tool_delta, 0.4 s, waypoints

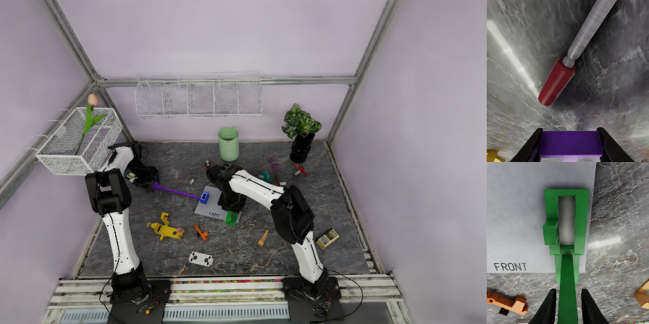R -40 802 394, 1 100 -1, 97 -1 -24, 28. L -426 846 542, 24 97 -8, 25 2 97, 50. Camera 878, 0 77 63, 100 0 0

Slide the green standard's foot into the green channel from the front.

R495502452501498499499 L502499499499500499489
